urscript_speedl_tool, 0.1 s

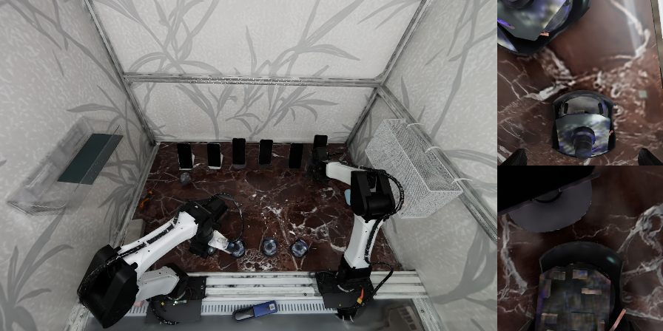R 367 830 604, 21 87 45, 90 0 -43, 63. L -133 788 255, 0 100 1, -35 1 -94, 84. Camera 854, 2 78 63, 100 -3 0

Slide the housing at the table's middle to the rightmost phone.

speedl(in_tool([-0.010, 0.002, -0.007, -0.02, -0.03, 0.00]), a=5) # right
rq_move(93) # right
speedl(in_tool([0.000, 0.000, 0.000, 0.00, 0.00, 0.00]), a=5) # left
rq_move(27) # left
